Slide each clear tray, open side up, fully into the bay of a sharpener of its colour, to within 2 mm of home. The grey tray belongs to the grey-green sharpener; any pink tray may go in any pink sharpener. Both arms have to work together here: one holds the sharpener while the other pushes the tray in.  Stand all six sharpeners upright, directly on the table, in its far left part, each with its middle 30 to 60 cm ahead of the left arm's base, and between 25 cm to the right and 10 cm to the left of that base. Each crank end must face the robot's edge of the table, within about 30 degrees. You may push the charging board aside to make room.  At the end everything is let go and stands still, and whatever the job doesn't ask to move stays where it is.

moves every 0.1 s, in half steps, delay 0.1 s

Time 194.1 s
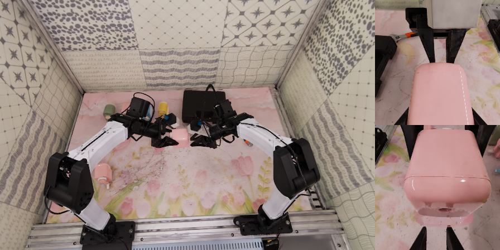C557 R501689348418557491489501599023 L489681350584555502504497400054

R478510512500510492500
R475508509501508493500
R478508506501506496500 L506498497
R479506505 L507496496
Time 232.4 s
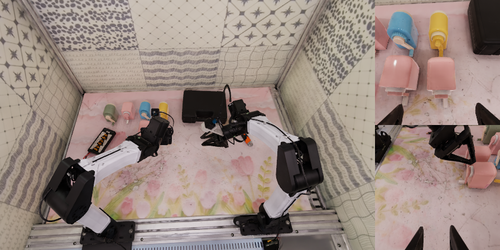C557 R514689350415552491490502600030 L467697368501568573600500499080

done
